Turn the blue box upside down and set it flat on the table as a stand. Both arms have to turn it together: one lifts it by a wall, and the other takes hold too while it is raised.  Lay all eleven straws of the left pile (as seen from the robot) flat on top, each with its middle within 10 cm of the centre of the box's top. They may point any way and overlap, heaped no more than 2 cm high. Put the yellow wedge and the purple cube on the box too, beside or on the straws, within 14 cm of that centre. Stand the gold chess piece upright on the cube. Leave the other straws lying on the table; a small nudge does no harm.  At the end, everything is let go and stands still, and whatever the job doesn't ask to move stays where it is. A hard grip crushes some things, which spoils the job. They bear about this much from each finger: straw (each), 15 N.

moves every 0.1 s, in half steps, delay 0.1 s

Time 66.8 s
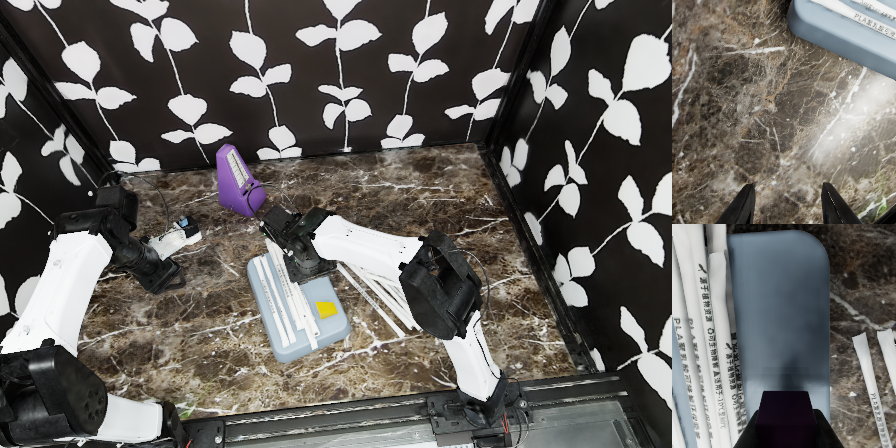C555 R486701357496597524595497530029 L415681343518597518574499432043

hold
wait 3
R502514502
R501526508
R503538510
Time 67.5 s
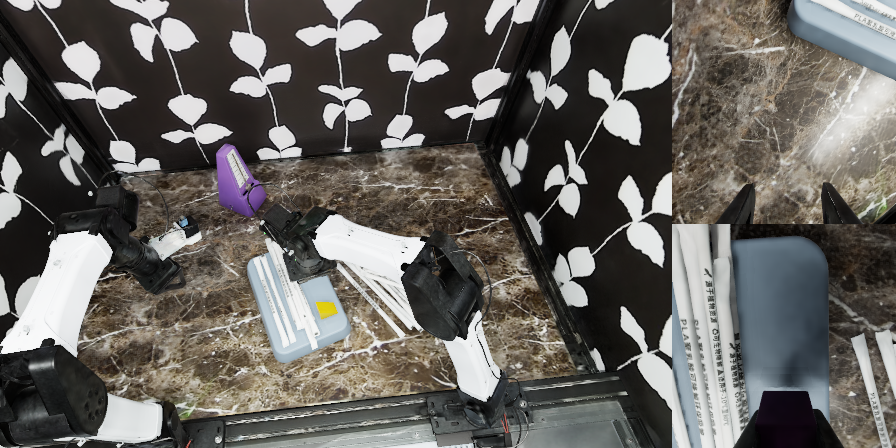C555 R486700357495597525595497530029 L415681343518597518574499432043

R507546509
R506542505
R502534500496496496490
R500528498496496496490
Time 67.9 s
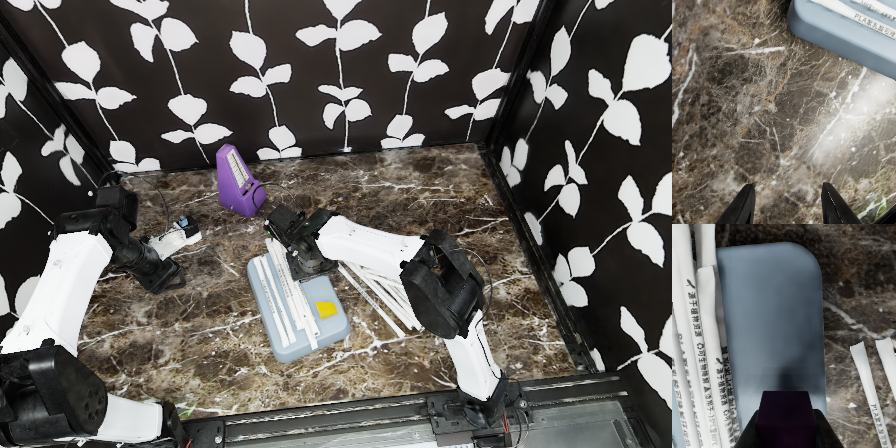C555 R487703359494596526596498529029 L415681343518597518574499432043

R500528496494496495490
R501528494494496495490
R503528494494496495490
R503528494494498495516
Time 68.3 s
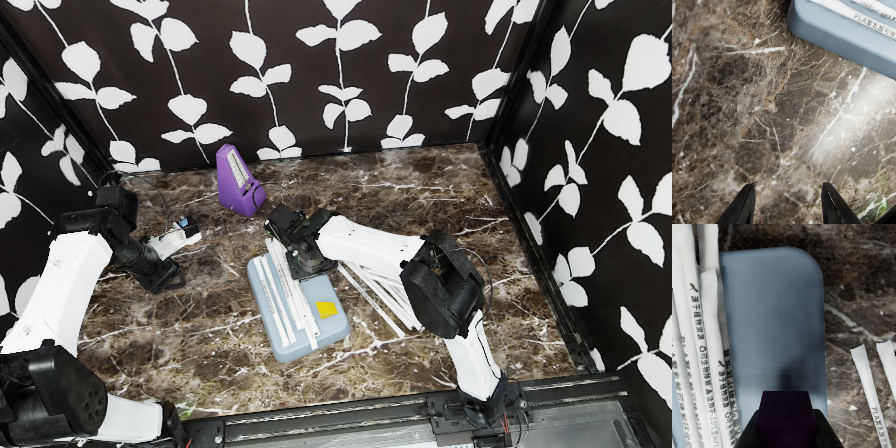C555 R486703360493596526596499529029 L415681343518597519574499432043

R503526494494498495516
R503520494496498496512
R502510496
hold
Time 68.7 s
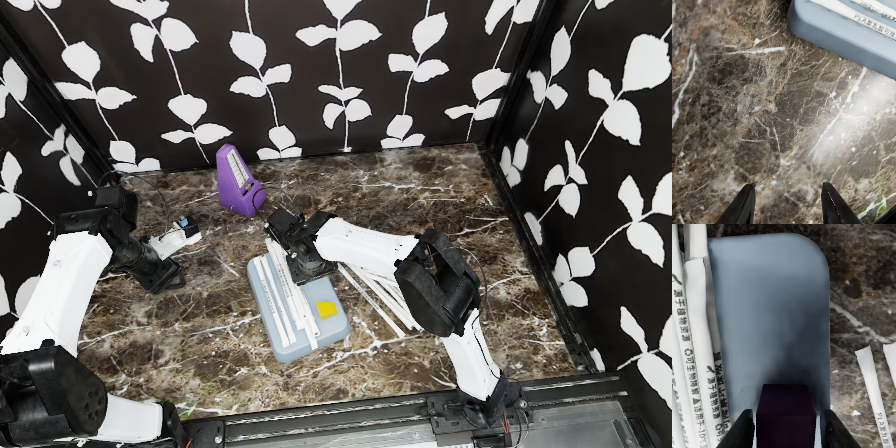C555 R487706359495597525595497530043 L415681343518597519574499432043

hold
R498464500
R498430500
R493410546504490502500
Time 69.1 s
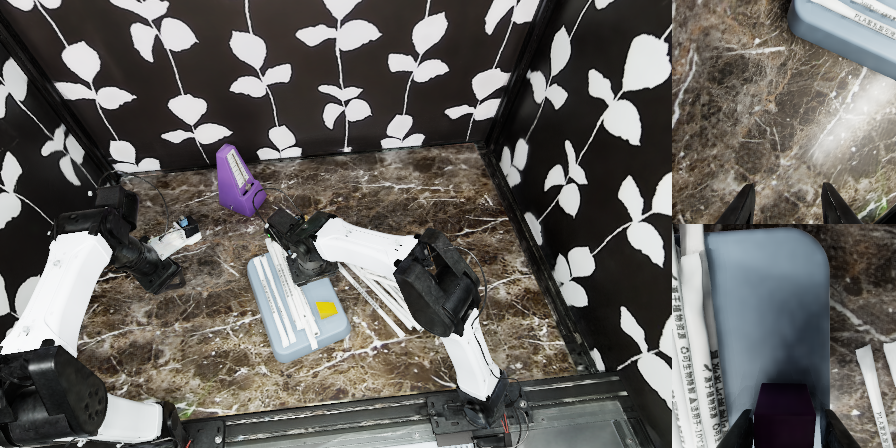C555 R487706359496597524595497530043 L415681343518597519574499432043

R488404591507480507500
R492438634510470505500
R498480649510462501500
R496506646508456497496
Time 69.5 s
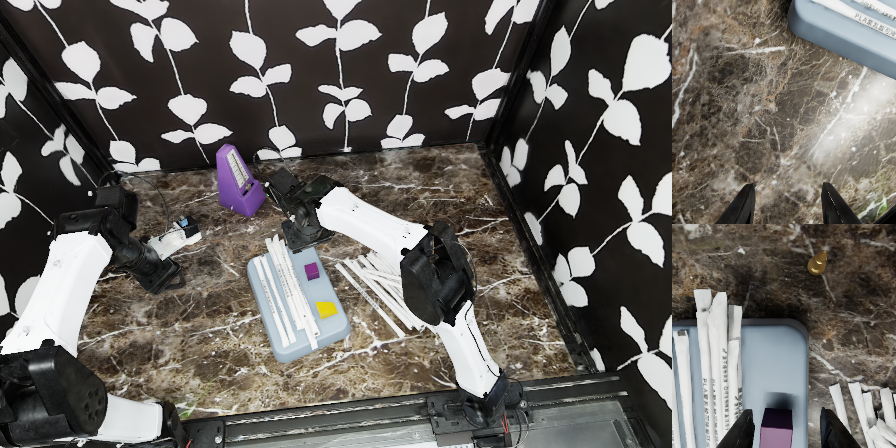C555 R484692376488595530593500537043 L415681343518597519574499432043

R486508643510450499500
R482518611508456501500
R486532573506462501500
R496530522500474498500
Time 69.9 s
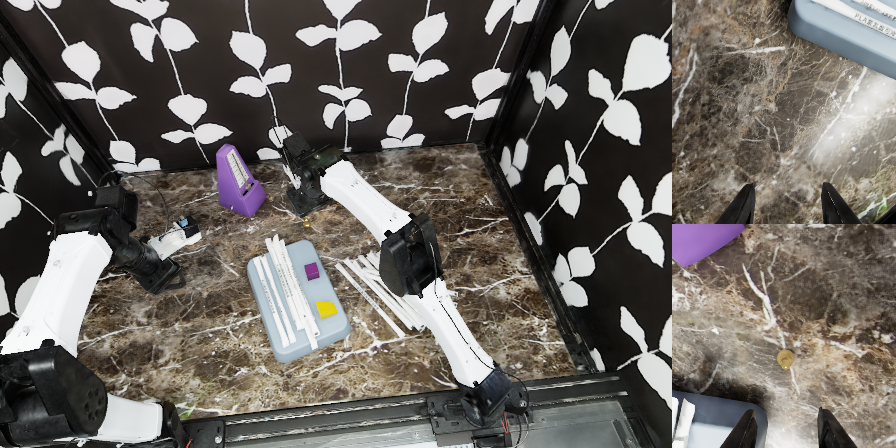C555 R482695400482592533586499551040 L415681343518597519574499432043

R494516499498482500500
R487496493500488502500
R486486497502494504500
R486484498504496504500
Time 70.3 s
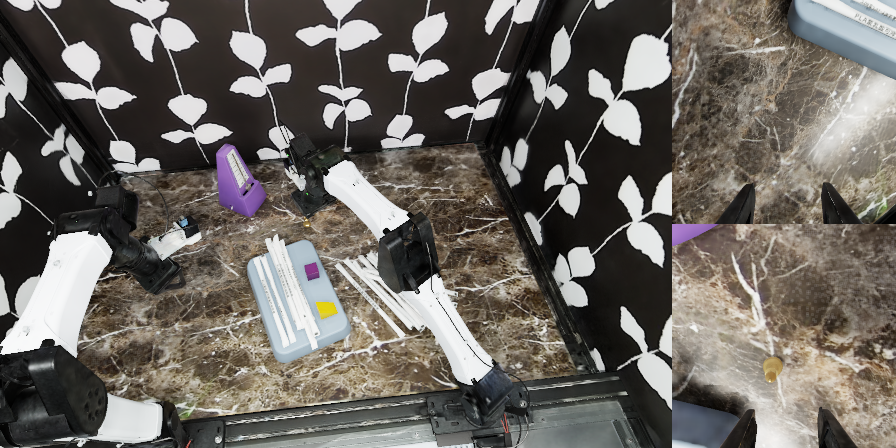C555 R484701404481593530581498558040 L415681343518597519574499432043

R488484499
R488486499
R490486499
R492486499
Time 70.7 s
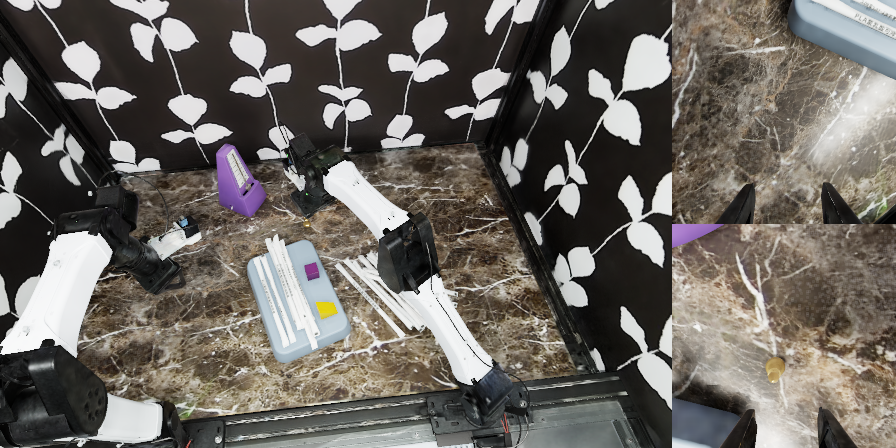C555 R483701403480593530581498559040 L415681343518597519574499432043

R496488502
R500488502
R502488502
R502490500
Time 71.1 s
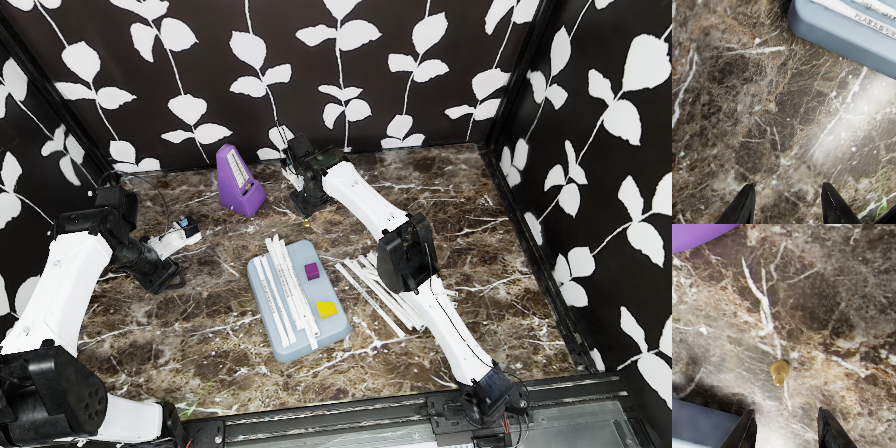C555 R482700403479593531580498560040 L415681343518597519574499432043

R502490500
R502490500
R502490500
R502492500
R502494500
R502496500
hold
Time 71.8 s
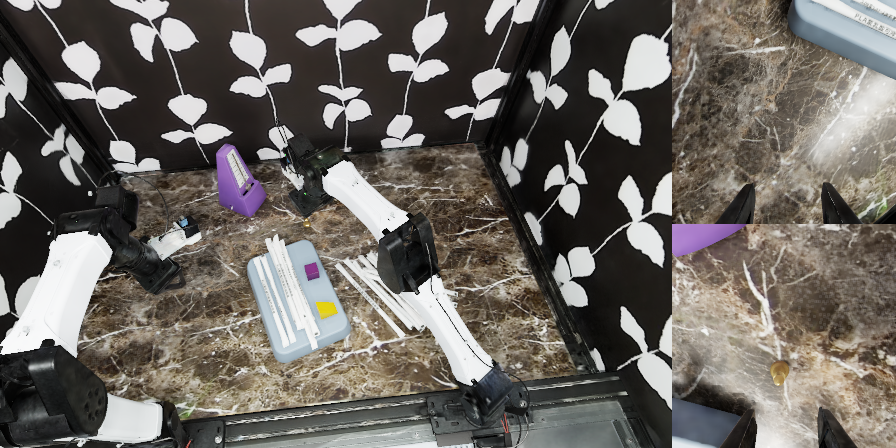C555 R482699404479593531580498560040 L415681343518597519574499432043

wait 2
R501512492
R500524484
R493546491
R479560510
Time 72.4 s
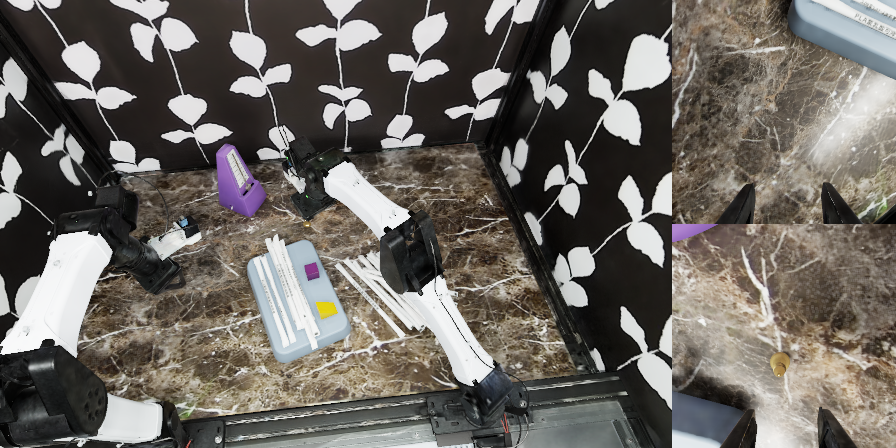C555 R484701401480594529580498560040 L415681343518597519574499432043

R469572525506500505500
R469590529
R478590520
R487588509492502495500
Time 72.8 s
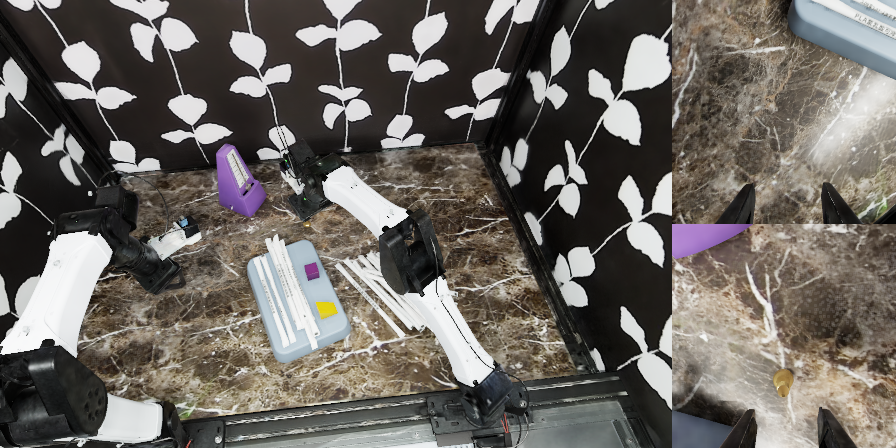C555 R480704404477591533580498560040 L415681343518597519574499432043

R492566503492502495500
R492542503
R494538501
R496546496494502497500
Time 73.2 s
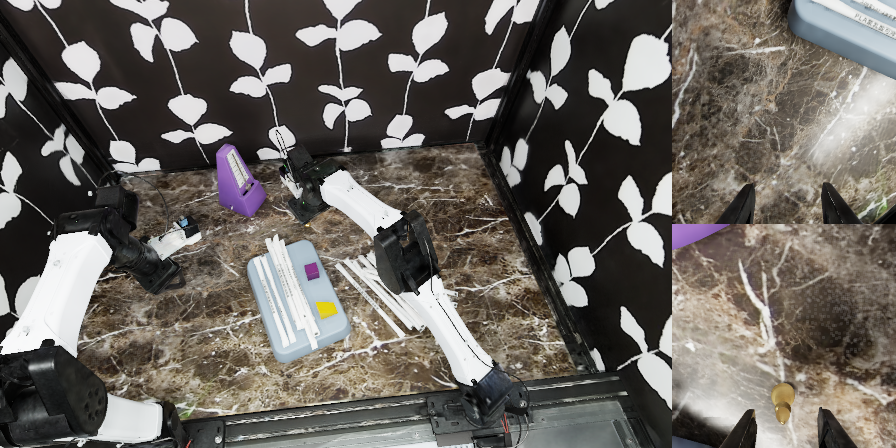C555 R480708405477592533580498560040 L415681343518597519574499432043

R498546496494500495500
R498536496
R498522496496500498460
R500508500500500500460
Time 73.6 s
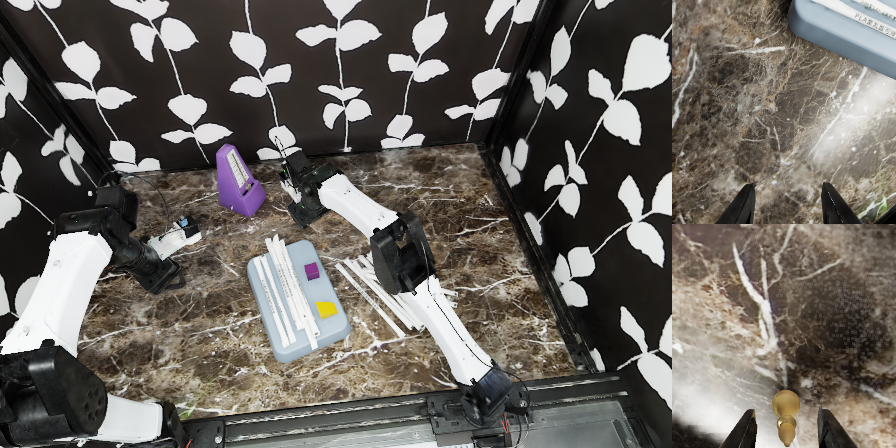C555 R479714404479593530580499560029 L415681343518597519574499432043

R500496502502500502483
R500496502502500500491
R502496498500500500491
R504496498500500500491
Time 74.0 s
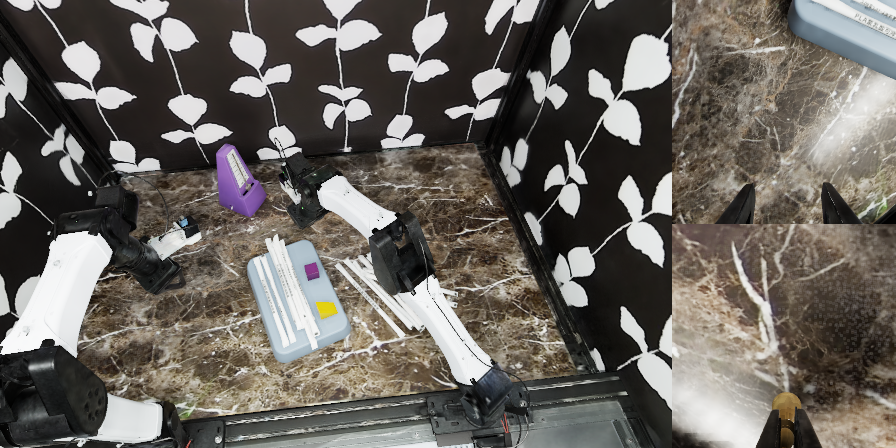C555 R479714405478593531580499560010 L415681343518597519574499432043

R507470493
R509444489
R517404470
R521364454
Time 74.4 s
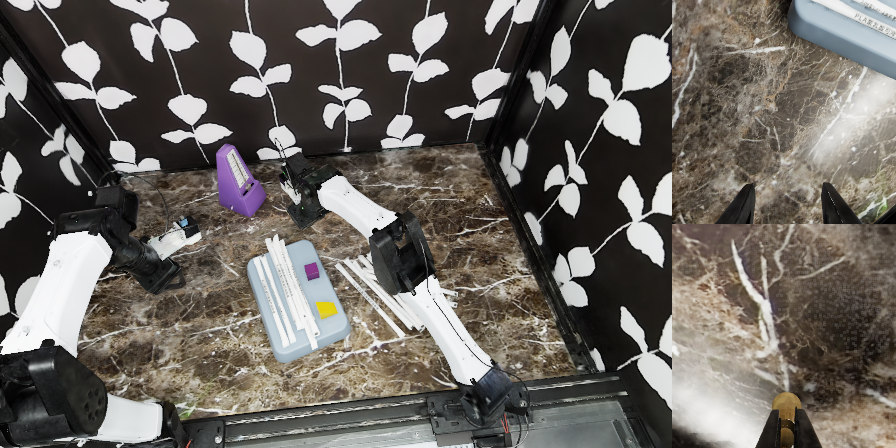C555 R479714404479593530580499560010 L415681343518597519574499432043

R521356420
R518370387506500505491
R519406363
R508428370508502505491
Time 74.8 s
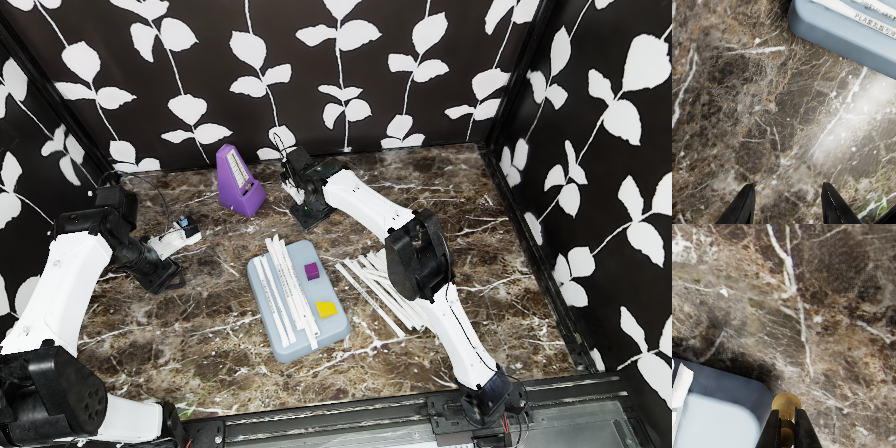C555 R484699389481594527579499561010 L415681343518597519574499432043

R507442382510504505491
R510446386511506505491
R509458413511508507491
R507470434511508507491
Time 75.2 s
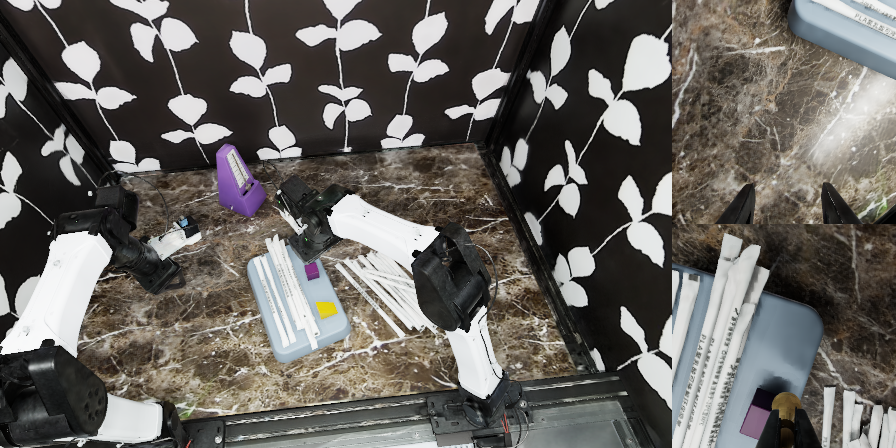C555 R485695368481595525578499563010 L415681343518597519574499432043

R503478474511508507491
R502482500510508505491
R501478512510506505491
R500474514510504505491
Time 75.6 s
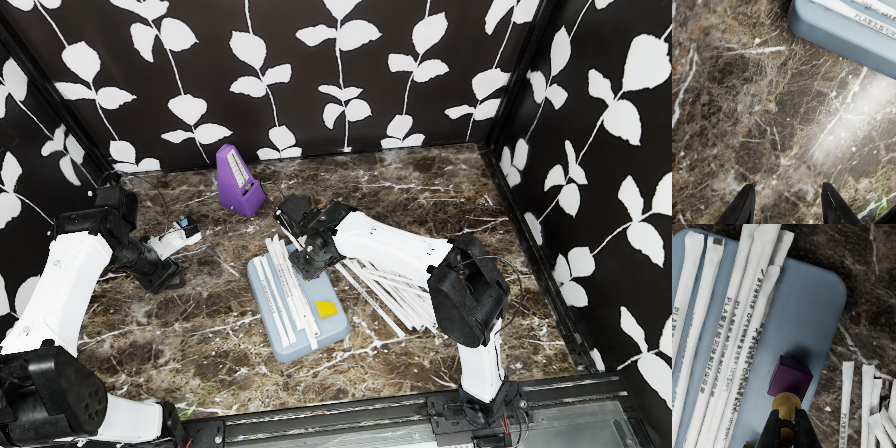C555 R486694358481594527579499561010 L415681343518597519574499432043

R501476512508504505491
R503476510508504505491
R503476508506502505491
R503480506506502503491
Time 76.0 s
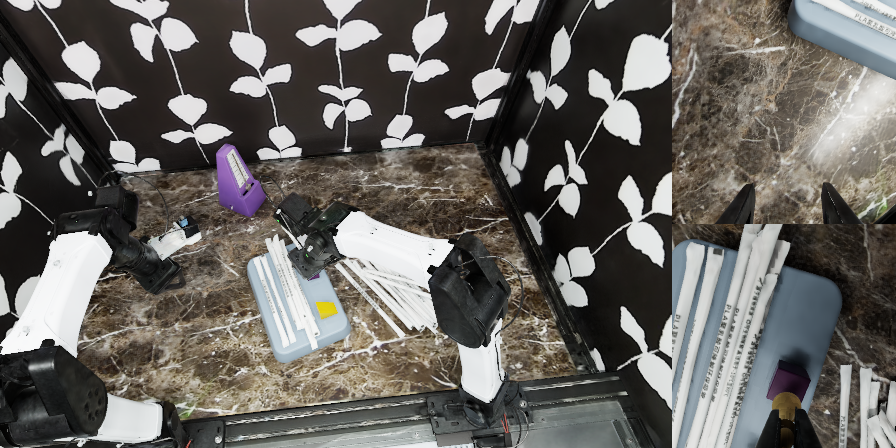C555 R486693359480593529580498561010 L415681343518597519574499432043

R502490502
hold
hold
hold
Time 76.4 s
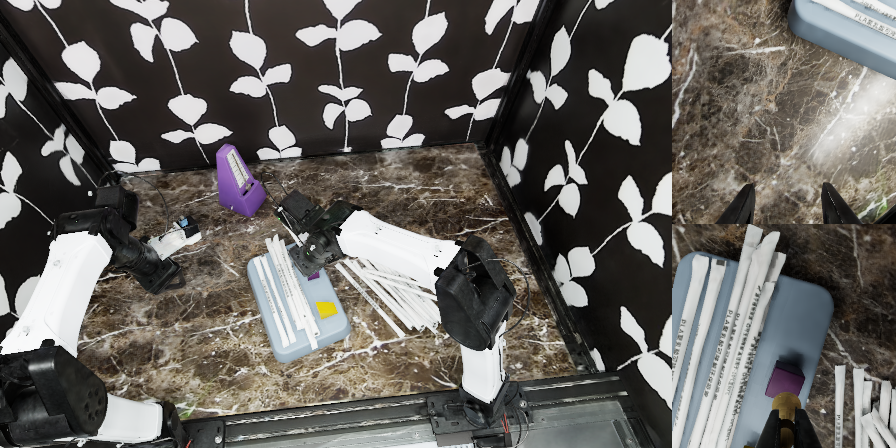C555 R486690360479592532580498560010 L415681343518597519574499432043

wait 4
R498514502
R496524504
R493534505
R493542507
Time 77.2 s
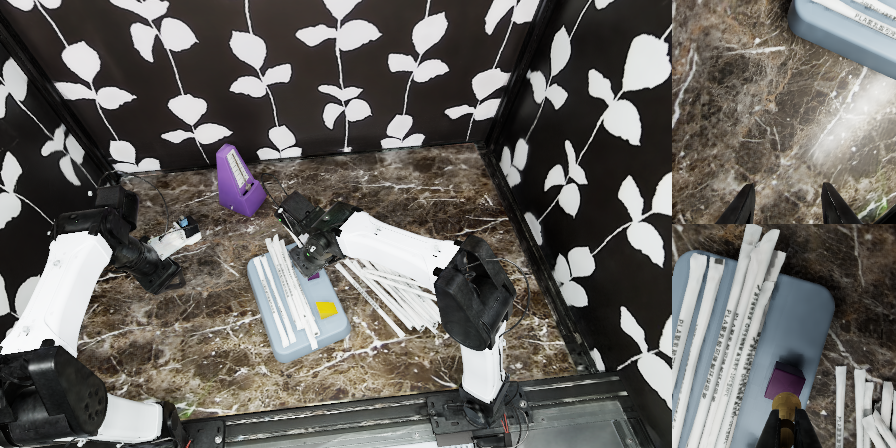C555 R486692360479592532580498560010 L415681343518597519574499432043

R493534507
R493528505
R494522503
R496522502
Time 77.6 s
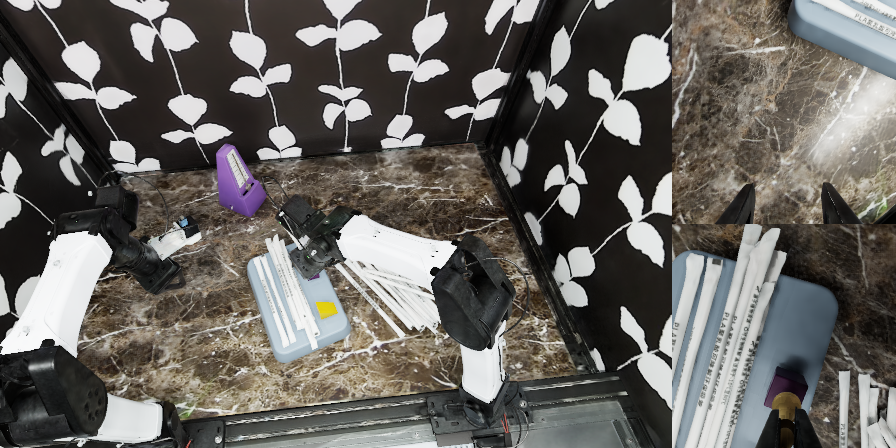C555 R486693360478592533580498560010 L415681343518597519574499432043

R498524502
R498524502
R498522500
R498512500
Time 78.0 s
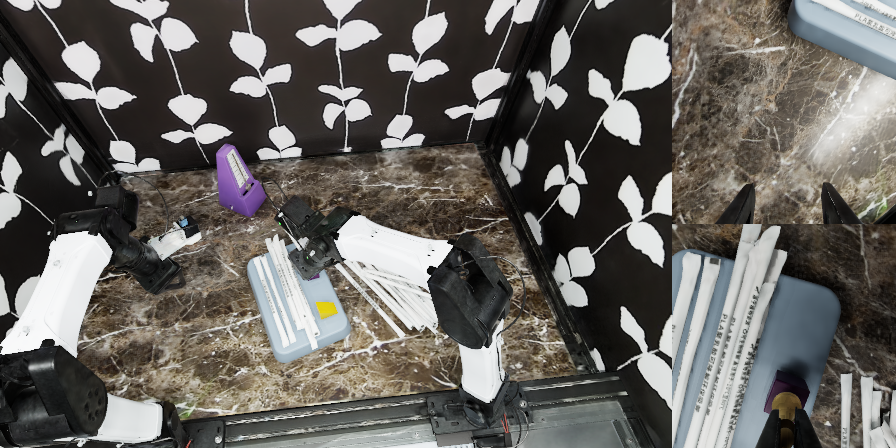C555 R485695360478592532580498560010 L415681343518597519574499432043

R498502500498498500522
R500498500500498500522
R498498500500498500518
hold
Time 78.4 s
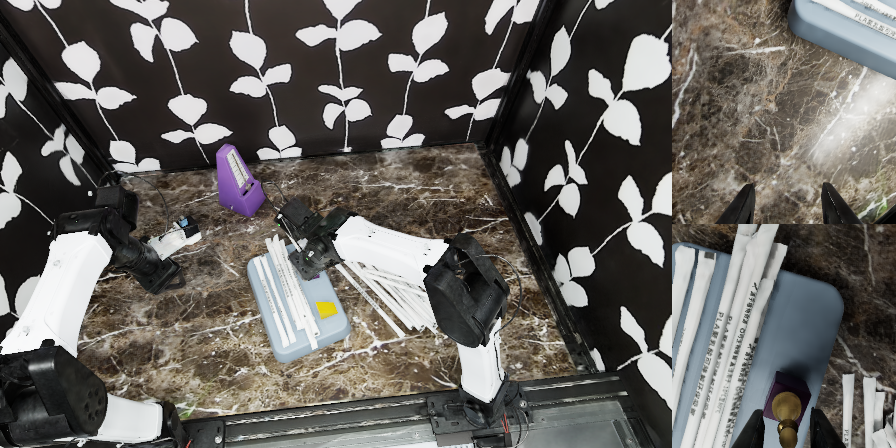C555 R485697360479593531580498560030 L415681343518597519574499432043

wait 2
R503470494
R507442491
R534412480500500502508
R562392470500500502508
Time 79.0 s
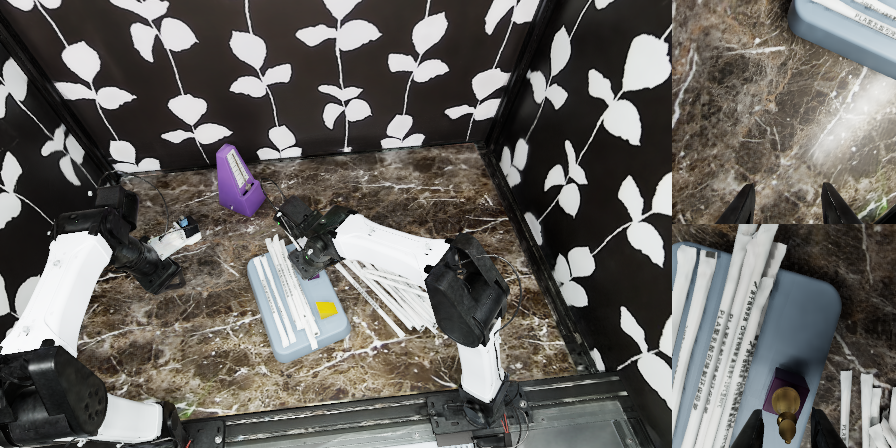C555 R486695360480593531580497560031 L415681343518597519574499432043

R603398457500500502517
R630412454502500502513
R632444456500498500515
R613468458496496498509
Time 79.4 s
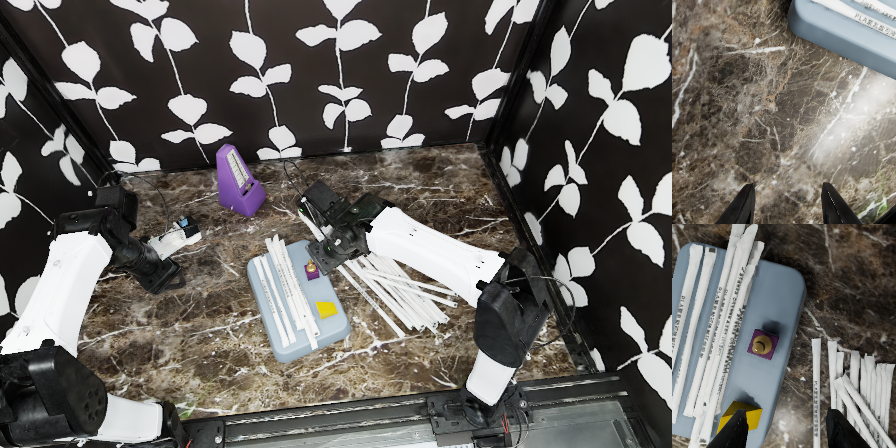C555 R499680356478592533581498558053 L415681343518597519574499432043

R566486469496494498505
R533496475496494498500
R512498481498494500500
R508496485
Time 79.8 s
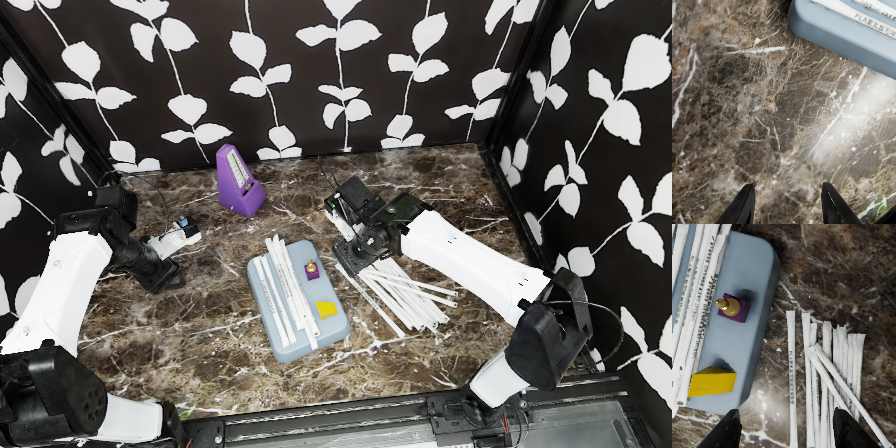C555 R510677354480592532581497558059 L415681343518597519574499432043

R507496487
R507494489
R505492490
R503492492
